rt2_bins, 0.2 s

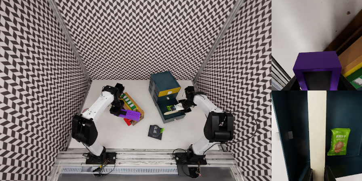R 329 -283 95, 13 19 -97, 95 26 17, 19. L 276 191 162, -2 -7 -100, 96 -29 0, 53. Camera -112 61 901, 62 1 -78, 1 -100 -1

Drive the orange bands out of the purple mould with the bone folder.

0 128 128 127 128 128 128 238 128 128 128 128 128 128 153
